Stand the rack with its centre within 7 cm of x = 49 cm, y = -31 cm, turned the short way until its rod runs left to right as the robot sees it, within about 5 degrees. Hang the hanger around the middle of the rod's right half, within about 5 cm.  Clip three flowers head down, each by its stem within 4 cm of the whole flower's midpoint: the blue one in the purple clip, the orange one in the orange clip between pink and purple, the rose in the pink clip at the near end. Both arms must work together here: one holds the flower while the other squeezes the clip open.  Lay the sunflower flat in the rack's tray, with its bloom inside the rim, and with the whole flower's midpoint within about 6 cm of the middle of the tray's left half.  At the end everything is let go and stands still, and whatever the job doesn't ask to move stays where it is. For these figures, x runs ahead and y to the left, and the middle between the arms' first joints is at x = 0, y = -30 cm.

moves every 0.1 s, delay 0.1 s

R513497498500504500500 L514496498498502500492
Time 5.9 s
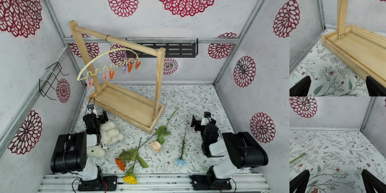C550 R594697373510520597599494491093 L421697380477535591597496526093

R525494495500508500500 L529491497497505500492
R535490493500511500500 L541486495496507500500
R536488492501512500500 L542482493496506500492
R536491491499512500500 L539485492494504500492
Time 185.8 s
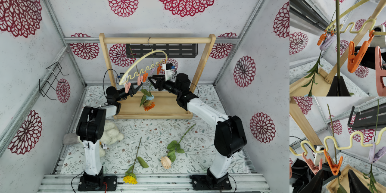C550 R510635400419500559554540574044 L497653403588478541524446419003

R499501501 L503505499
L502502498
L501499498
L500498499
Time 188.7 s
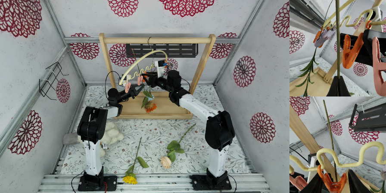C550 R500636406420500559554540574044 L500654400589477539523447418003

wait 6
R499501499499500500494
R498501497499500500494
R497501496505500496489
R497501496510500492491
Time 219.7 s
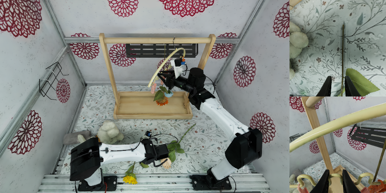C550 R521621391418502558557515581023 L492704318477587544590536477024

R528495495
R527495496
R524496496
R521496496
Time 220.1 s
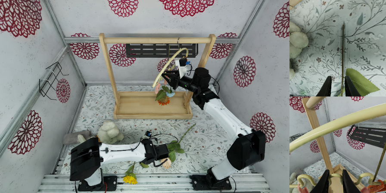C550 R526621391418501557556516581023 L492704318477587544590536477024

R519496496
R519497496
R519499496
R520500497
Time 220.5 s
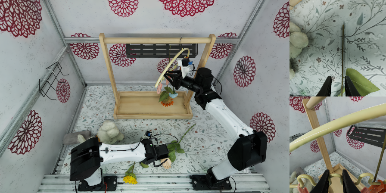C550 R528621390417501556556516581023 L492704318477587544590536477024

R517499497
R514498497
R512498497
R511499497
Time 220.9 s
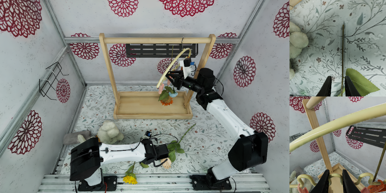C550 R530621390418501557556515581023 L492704318477587544590536477024

R512499497
R512498497
R509498497
R505499498
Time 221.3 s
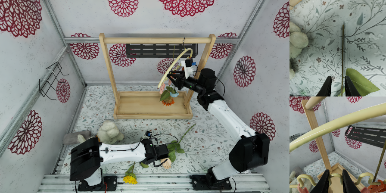C550 R532621390418501558557516580023 L492704318477587544590536477024

R501499498
hold
hold
hold
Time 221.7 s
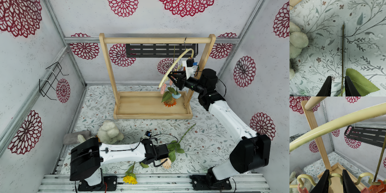C550 R533621390419501558558516580023 L492704318477587544590536477024

hold
hold
hold
hold
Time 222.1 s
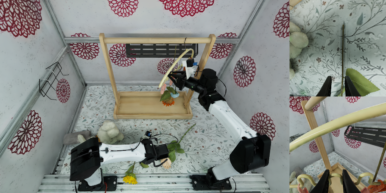C550 R533621390419501558558516580023 L492704318477587544590536477024

hold
hold
hold
hold
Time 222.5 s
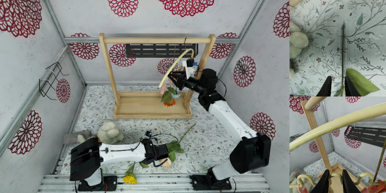C550 R533621390419501558558516580023 L492704318477587544590536477024

hold
hold
hold
hold
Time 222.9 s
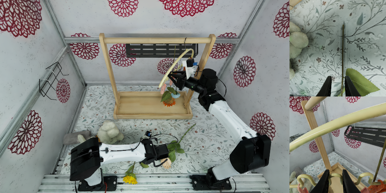C550 R533621390419501558558516580023 L492704318477587544590536477024

hold
hold
hold
hold
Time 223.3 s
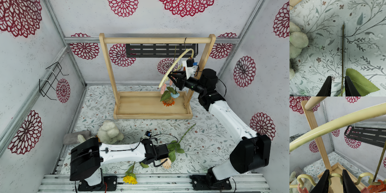C550 R533621390419501558558516580023 L492704318477587544590536477024

hold
hold
hold
hold
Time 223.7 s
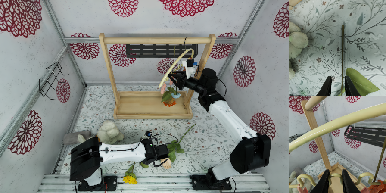C550 R533621390419501558558516580023 L492704318477587544590536477024

hold
hold
hold
hold
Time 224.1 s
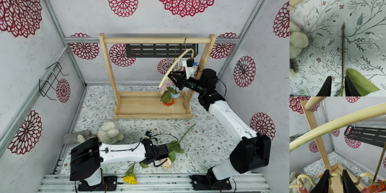C550 R533621390419501558558516580023 L492704318477587544590536477024

hold
hold
hold
hold
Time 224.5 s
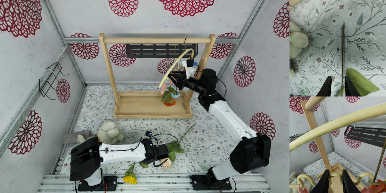C550 R533621390419501558558516580023 L492704318477587544590536477024

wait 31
R500500500501499500518
R500500500501499500518
R499500500500500500516
R499501500
hold
